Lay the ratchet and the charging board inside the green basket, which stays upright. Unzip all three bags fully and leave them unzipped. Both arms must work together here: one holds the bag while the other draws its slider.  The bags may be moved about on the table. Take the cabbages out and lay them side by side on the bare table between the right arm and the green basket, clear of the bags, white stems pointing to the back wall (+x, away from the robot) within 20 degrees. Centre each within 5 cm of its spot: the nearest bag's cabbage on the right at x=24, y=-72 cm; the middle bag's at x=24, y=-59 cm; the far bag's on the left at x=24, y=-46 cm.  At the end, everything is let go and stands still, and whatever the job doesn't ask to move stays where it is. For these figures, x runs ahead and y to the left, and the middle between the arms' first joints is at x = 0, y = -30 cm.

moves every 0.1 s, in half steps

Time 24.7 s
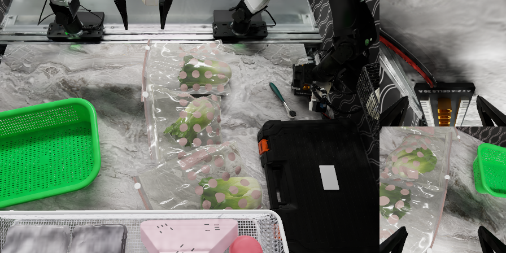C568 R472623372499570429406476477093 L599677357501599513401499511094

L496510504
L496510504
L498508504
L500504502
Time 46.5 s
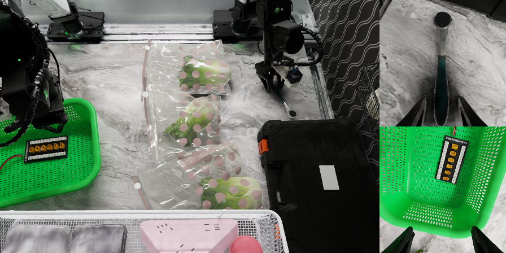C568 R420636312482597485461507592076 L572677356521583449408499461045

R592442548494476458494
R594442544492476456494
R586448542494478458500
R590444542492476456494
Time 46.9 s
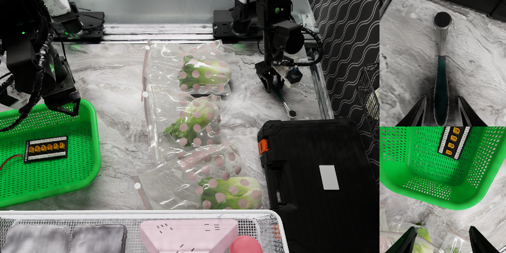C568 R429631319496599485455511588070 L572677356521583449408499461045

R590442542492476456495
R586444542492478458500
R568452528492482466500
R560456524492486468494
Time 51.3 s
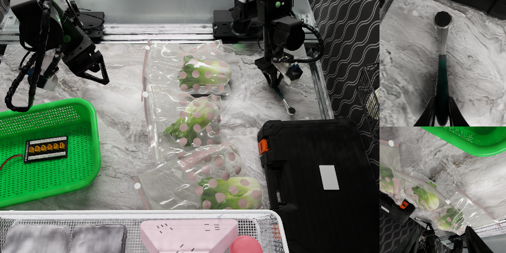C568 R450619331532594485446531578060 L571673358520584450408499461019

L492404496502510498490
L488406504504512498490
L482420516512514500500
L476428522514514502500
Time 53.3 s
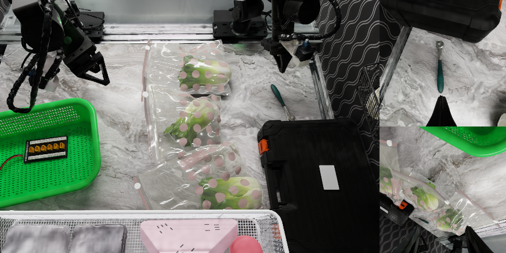C568 R450620331531594485445531578060 L570652356519583448405502468002

L514546478490500500520
L518574478490500500533
L516590484494500502520
L510560486492502500511
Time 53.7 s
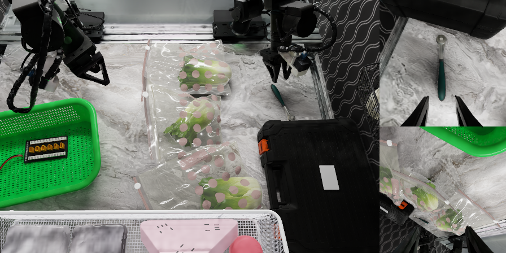C568 R450620331532594485445531578060 L572664356519583448406499466038

L510544480490502498507
L508536478490504496506
L506546484494502498500
L502546494
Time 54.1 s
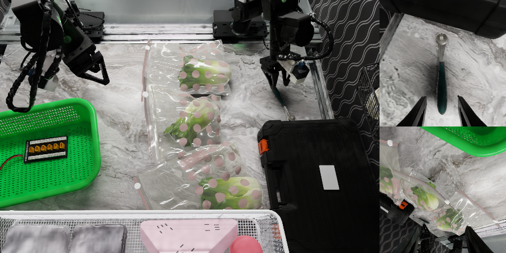C568 R450620331532594485445531578060 L573670353519582446406499466044

L502536496498502498500
L502528496
L500528498500502500500
L498530504
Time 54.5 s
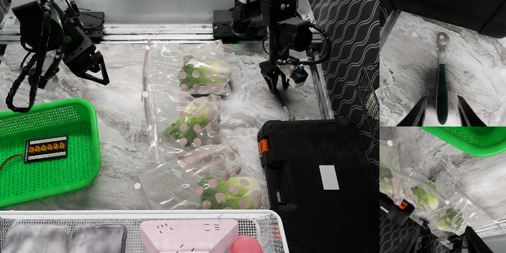C568 R450620331532594485445531578060 L574673352519582445406499466044

L496532508504502500500
L494532510
L494530510
L496524510
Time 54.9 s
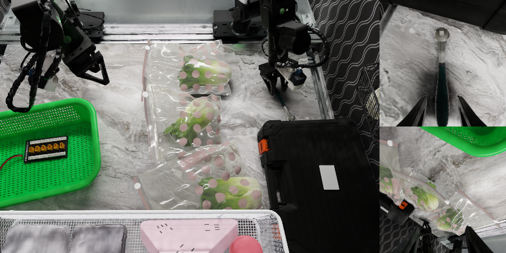C568 R450620331532594485445531578060 L574675352519582446406499466044

L496518508
L496516508
L494516510
L496516512
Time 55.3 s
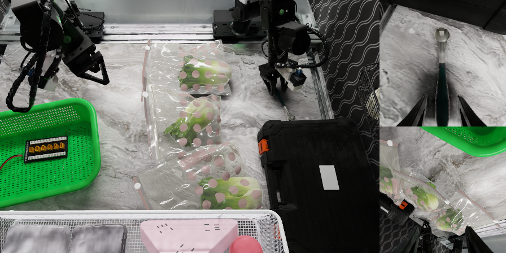C568 R450620331532594485445531578060 L574676352519582446406499466044

L496514510
L498508506
L498504502
hold
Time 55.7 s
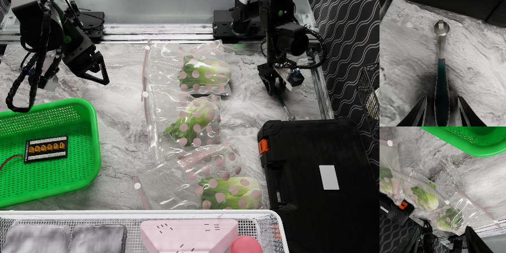C568 R450620331532594485445531578060 L573677353519582447406499466044

hold
hold
hold
L500504502500500502490
L498508502500500502490
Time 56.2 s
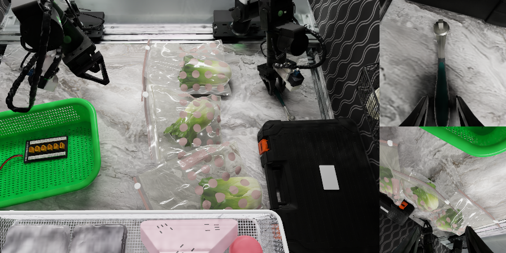C568 R450620331532594485445531578060 L573678353519582447406499466037

L498506502500500502460
L498504500500500502465
L498502502502500502482
L498502502502500502482
L498502502502500502482
R502498500 L498484502
R502496500 L498466502
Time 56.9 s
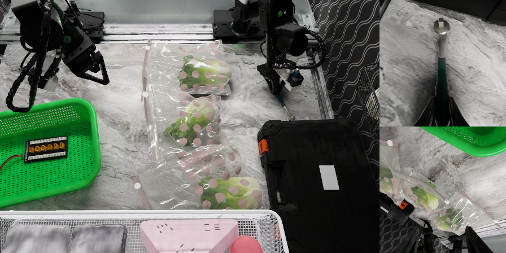C568 R450620331532594485445531578060 L573678354519583447406499466019

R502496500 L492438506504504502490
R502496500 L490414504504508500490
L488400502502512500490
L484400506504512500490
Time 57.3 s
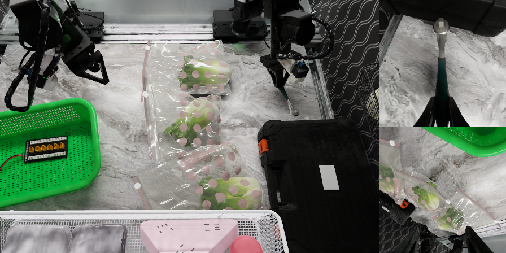C568 R450619331532593484445532578060 L572666354518583447405500469018

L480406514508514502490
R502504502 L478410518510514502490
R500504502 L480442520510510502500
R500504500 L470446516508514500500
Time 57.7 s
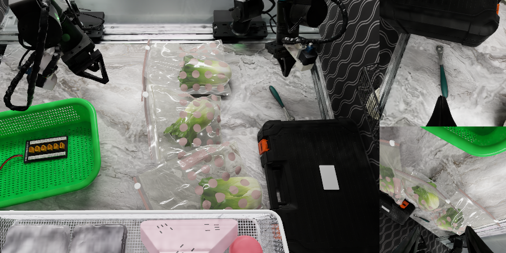C568 R450618331532593484445532578060 L571652354516583446404502474000

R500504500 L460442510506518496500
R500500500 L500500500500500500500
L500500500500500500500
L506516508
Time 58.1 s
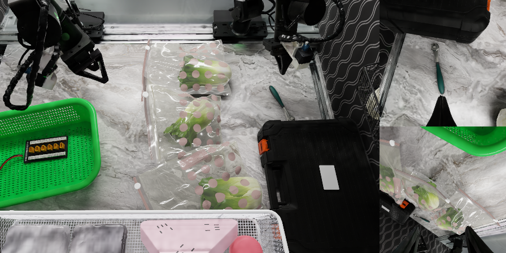C568 R450618331532593484445532578060 L569651354514584448403502477000

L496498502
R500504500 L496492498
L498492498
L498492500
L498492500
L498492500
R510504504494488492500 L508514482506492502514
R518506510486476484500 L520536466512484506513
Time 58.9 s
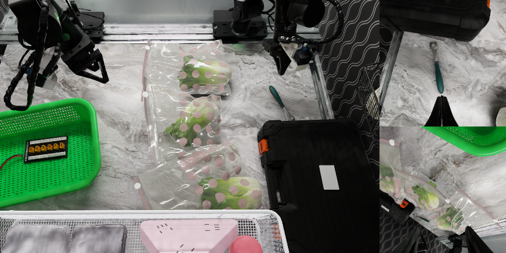C568 R450620331533593485444532577060 L569653354513586450403501477007

R526506514480464478492 L528558452520480510522
R530488514472458472492 L534564446522476510513
R534472508464456468492 L534554440514478508518
R534472506464458468500 L534540438508480504511
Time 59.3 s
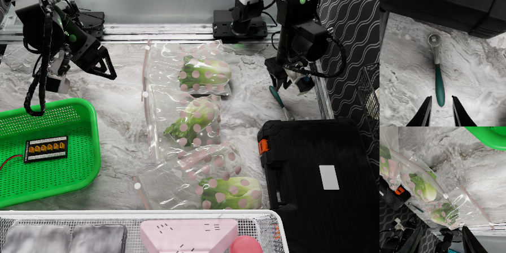C568 R453622335544589486436542564051 L572665348510593466405499469032

R528476504470466474500 L528528450502484502506
R528478502472466476495 L520528464500488500500
R526480502474468476495 L516528474498492498500
R522482506476470478500 L514530478498494498500
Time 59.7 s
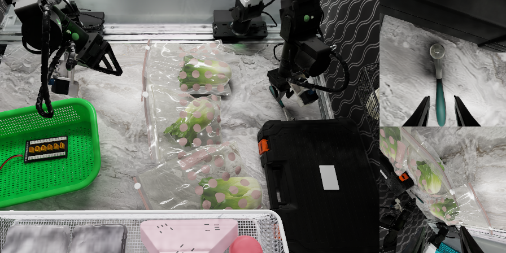C568 R456623336555583487432553550045 L574670343511594468406499465035

R516478506478478482500 L510524484
R512476502482484486500 L508522490
R508476500486490488500 L506522494500496500500
R504478500488494492500 L504528500504496500500
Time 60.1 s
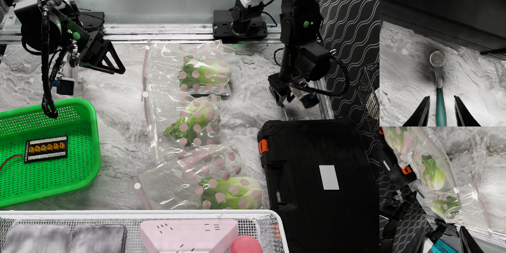C568 R458622336559579487431558544045 L575672340511593466406499465035

R502480502490496492500 L502534506506496502500
R500482502490496494500 L502534508506496502500
R500484502492496494500 L500532508506496502500
R500490500494498496500 L500530510506496502500
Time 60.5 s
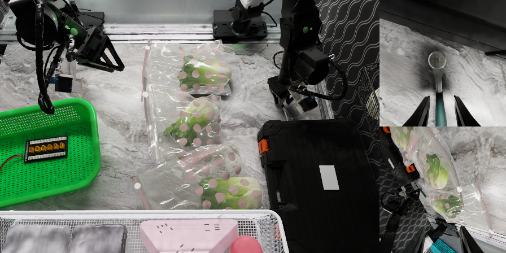C568 R458620336562577485432562540045 L576674340511594468406499465035

L500524510504496500500
L500520510
L500518510
L500516508
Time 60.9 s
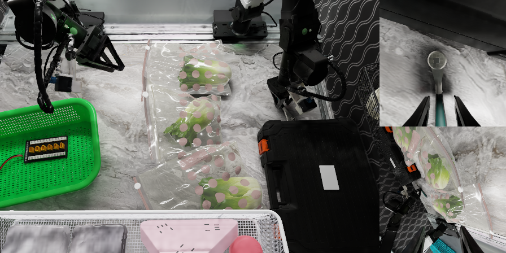C568 R458620336562577485433563539045 L576675340511594468406499465035

L500516510504496502500
L500516510504496502500
L500510508
L502504504
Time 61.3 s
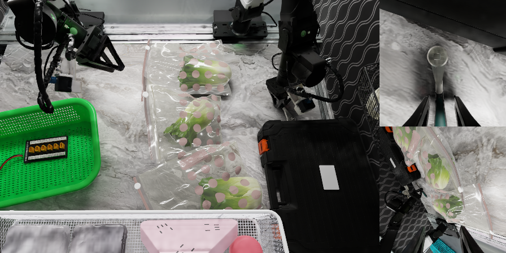C568 R458620336562577485433563539045 L575677341511595469407499463035

hold
hold
L504504502502496500491
L506510502502492500491
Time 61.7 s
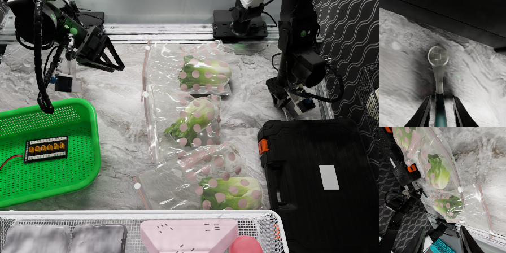C568 R458620336562577485433563539045 L575678342511595470407499462029

L506508502502494500490
L504504500500496500495
hold
hold
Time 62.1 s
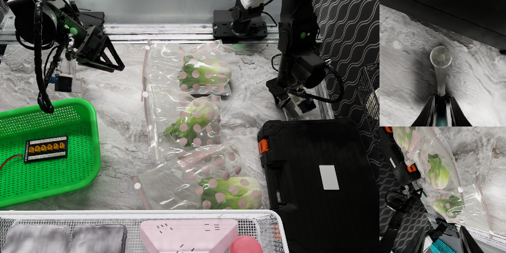C568 R458620336562577485433563539045 L576678341512595470408499461023

hold
hold
L500502502502500500477
L500502502502500500477
L498502502500500500487
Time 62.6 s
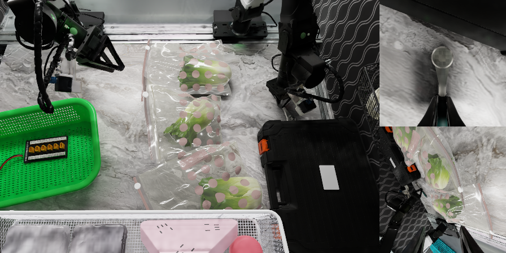C568 R458620336562577485433563539045 L576678341513595470408500460013

L498502502500500502487
L498502502500500502488
L498490502
L498478502
L500466502
L500454502
L500456498
L504458492
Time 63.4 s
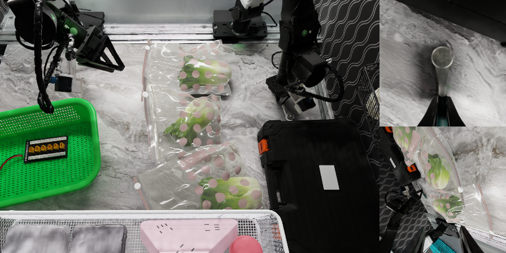C568 R458620336562577485433563539045 L575677344511596474408500460013

L506464486492500498490
L506464482492500496490
L508464480490500496490
L508464478490500496490
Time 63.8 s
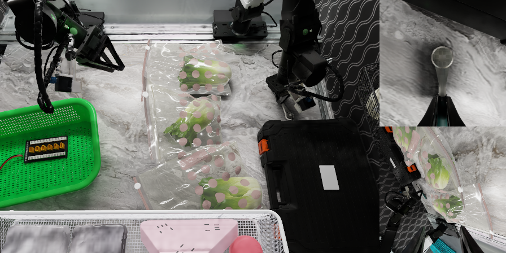C568 R458620336562577485433563539045 L575676344511596474408500460013

L506468480490500496490
L504480486494500498490
L502494496
hold
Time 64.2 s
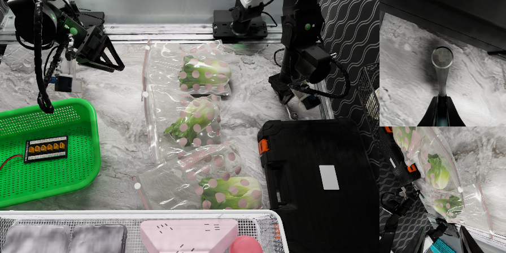C568 R458620336562577485433563540045 L576672341512595471408500460013

hold
hold
hold
L496472502500502502490
L494442504500504504490
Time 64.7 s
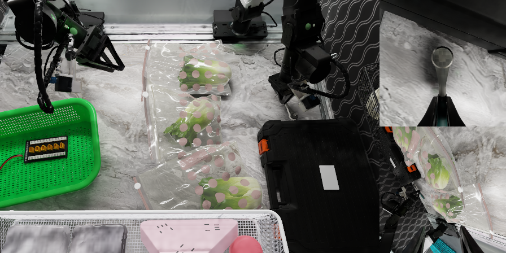C568 R458620336562577485433563540045 L576671342512595472408500460013

L492430504
L488418510500506506490
L480422524508508510490
L476438530512508512490
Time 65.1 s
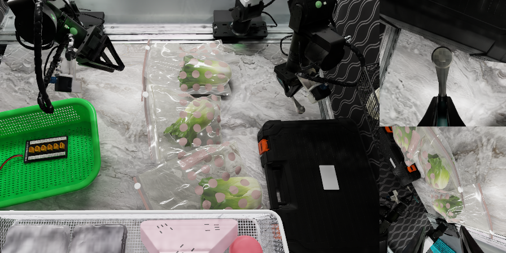C568 R458620336562577485433563540045 L575657341510595469408497461013

L466438532512510514490
L456438532512512518490
L454438530510514518490
L440438522506518522490
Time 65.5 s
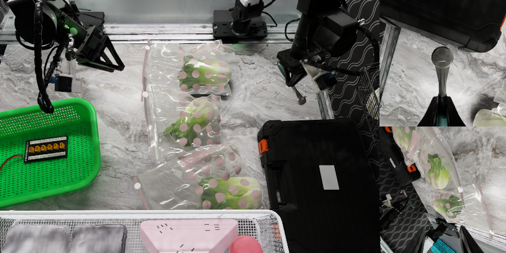C568 R458620336562577485433562540045 L572647343504596471407493463013

L426444518504520526490
L412448514502524528490
L402458510502526530490
L396468508500528530490
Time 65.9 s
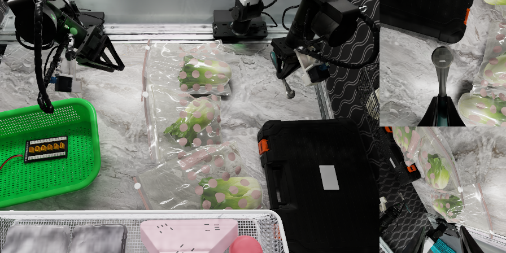C568 R458620336562577485433562540045 L561638343489595471405481474013

L398476508500526530490
L398482508500526530490
L398482506500524530490
L400482504500524528490
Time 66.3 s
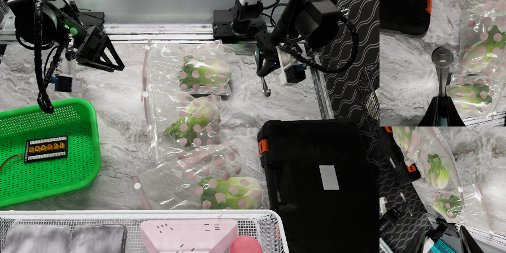C568 R458620336562577485433562540045 L548636344476593474405471485013

L398482504500524530490
L398482504500524530490
L400486504500522530490
L398486504502522532490
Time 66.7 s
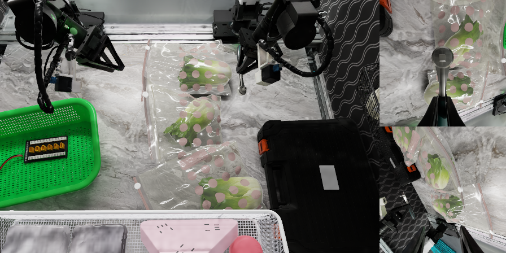C568 R458620336562577485433562540045 L534634344462590477408461497013

L398488502502524532490
L400488498500524532490
L398490496500524532490
L396488496500524534490
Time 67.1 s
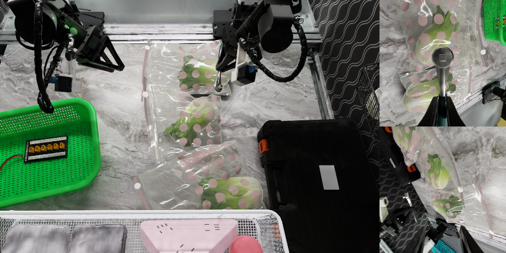C568 R458620336562577485433562540045 L518632346448584484415449508013

L398488496502524532490
L396488496502524534490
L394486495502524534490
L398486498500524534490
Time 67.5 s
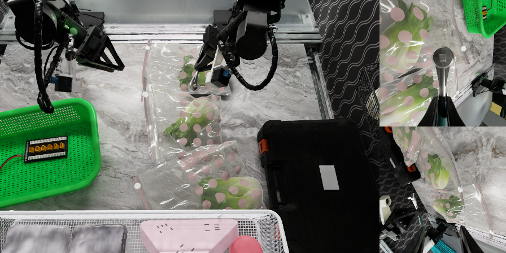C568 R458620336562577485433562540045 L504631346437577492423439517013

L396484498500524532490
L394484495502524532490
L398484496502524532490
L396486494502520530490
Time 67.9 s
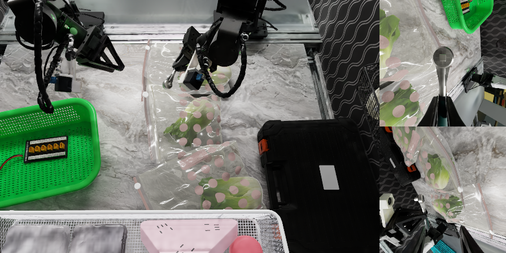C568 R458620336562577485433562540045 L490630346428570500432431524013

L396488494502518526490
L408486492502514522490
L408488488500512518490
L406490486500508516490
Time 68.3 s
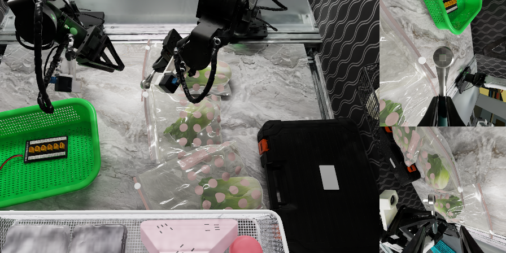C568 R458620336562577485433562540045 L478630345424565505438426528013

L420492488500506512490
L446496492502504510490
L474496490500502508490
R514516496 L486498492500502506490
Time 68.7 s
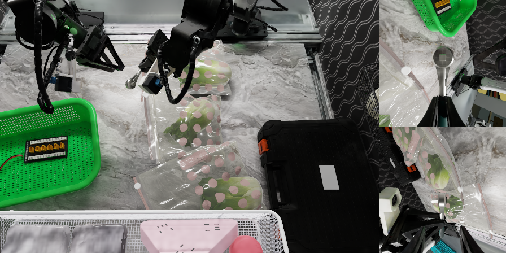C568 R458620336562577485433562540045 L471629345423563506441425528013

R526530494502500502500 L488498494500502506490
R526530492 L488500494500502506490
R534530488 L488500494500504506490
R534532486 L490502496500504506490
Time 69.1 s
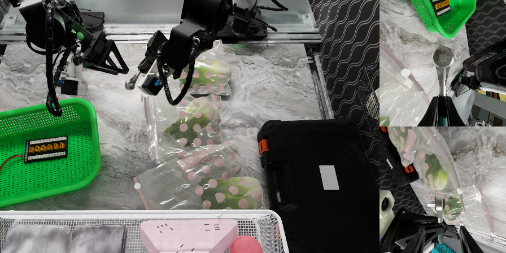C568 R460624336561578485432561541045 L470629344422563506441424528013

R532534486 L492500498
R526528488 L494496502
R524522488 L498496504
R524518488
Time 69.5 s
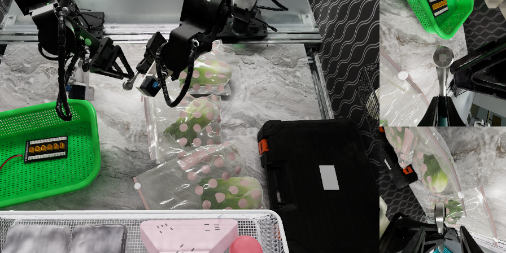C568 R462627336561578485432561541045 L469629344421561507443423529013

R524520490
R524524490
R524526492
R522522492
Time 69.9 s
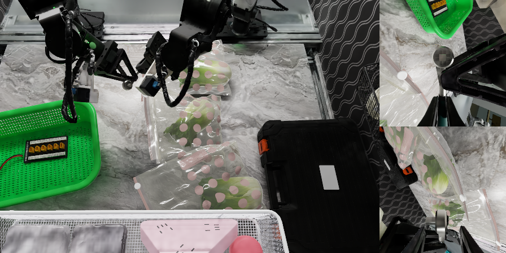C568 R465629335561578485432561541045 L469629344421561507443423529013

R518518494
R514512494
R512512494
R512510494
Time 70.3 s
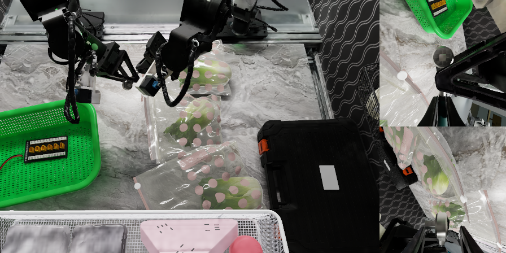C568 R465630335561578484432561541045 L469629344421561507443423529013

R512512496
R510510496
R508504498
hold
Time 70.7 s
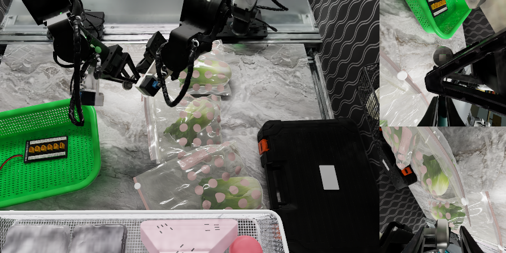C568 R466631334561578485432561541045 L469629344421561507443423529013

hold
hold
hold
hold
hold
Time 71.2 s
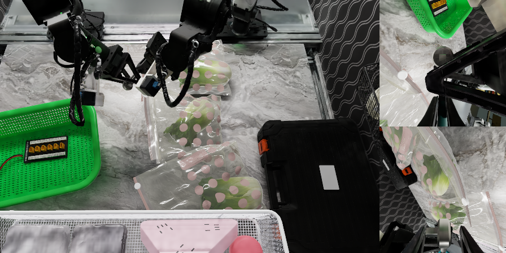C568 R467631334561578485432561541045 L469629344421561508443423529013

R502500504500500500485
R504500508500500500485
R502500508500500500461
R500500508500500500469
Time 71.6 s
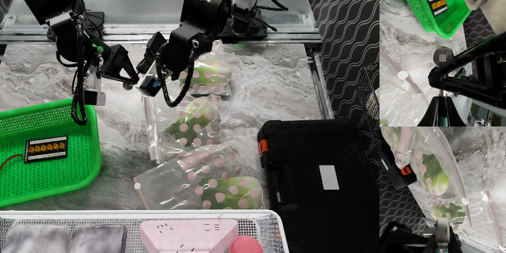C568 R467631335561578485432561541012 L469629344421561507443423529013

R498498504500500498488
R500496504500500498490
R500496504500500498490
R500496504500500498490
R498496504
R498494504
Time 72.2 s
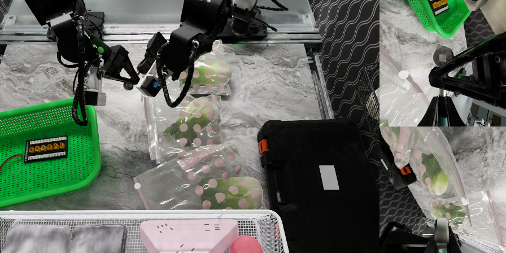C568 R467632335561578486432561541011 L469630344421561508443423529013

R498494502 L498496498
R498494502 L498496498
R498494502 L498496498
R498494502 L498496498
R498494502 L498496498
R498494502 L498496498
R498494502 L498496498
R498496502 L498496498
R500496502
hold
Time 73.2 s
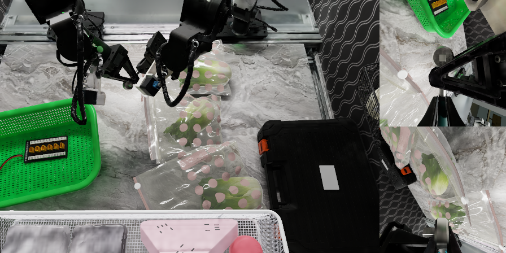C568 R467632335561578485432561541011 L469629345421561508443423529013

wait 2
L500498498500500500533
L500498498500500500533
L500500498500498500525
L502506500
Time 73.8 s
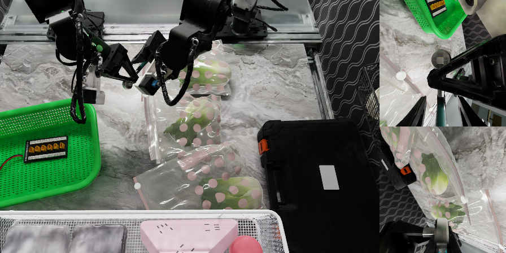C568 R467631335561578485432561541011 L469628344421560507444423530045

L502508500
L504508502
L504508502
L504508502
L528490500
L550472498
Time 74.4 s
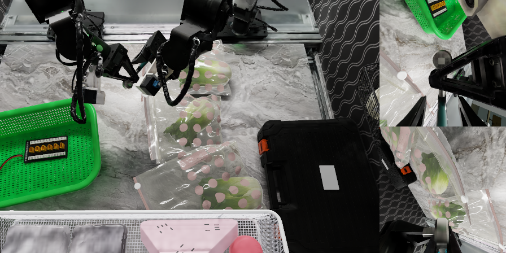C568 R467631336561578485432561541011 L470628344421561506443423529045

L548470500
L558468510492506496500
L564472522484510494500
L556480524486510494500
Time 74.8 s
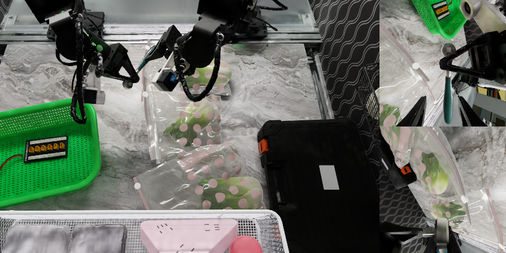C568 R467631336561578485432561541011 L480623343421562503442425531045

R478504476504508506490 L560500528478510492500
R458508454510518512490 L558530538474512488500
R454510452512518514490 L552542536476512486500
R436518446512522514490 L548538524472510486507
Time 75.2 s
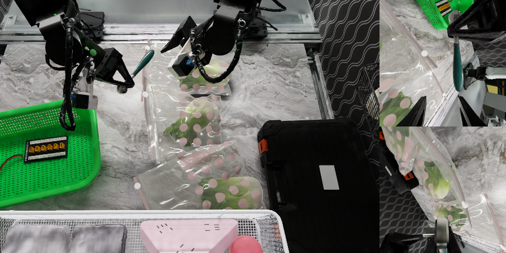C568 R464630330559579483434560546011 L488625349423564499441431541046

R422528456512524516490 L546532514466510488507
R414526454512526516490 L550536516464510486500
R410524450510526516490 L552534516464510486500
R410522448510524516490 L548532514464510486500
